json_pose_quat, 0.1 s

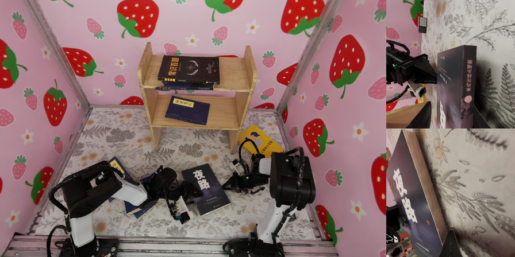R 249 -211 11, 2 77 -64, -3 -64 -77, 0. L 189 -90 46, 4 -89 -46, -22 44 -87, 44. Camera -120 -62 872, 64 0 -77, 1 -100 1
{"right": {"position": [0.249, -0.211, 0.011], "rotation": [0.424, -0.905, 0.017, -0.005], "gripper": 0.000}, "left": {"position": [0.189, -0.090, 0.046], "rotation": [0.041, 0.105, -0.848, 0.517], "gripper": 0.044}}

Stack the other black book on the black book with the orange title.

{"right": {"position": [0.250, -0.211, 0.011]}, "left": {"position": [0.200, -0.090, 0.059], "rotation": [0.000, 0.103, -0.808, 0.581], "gripper": 0.043}}
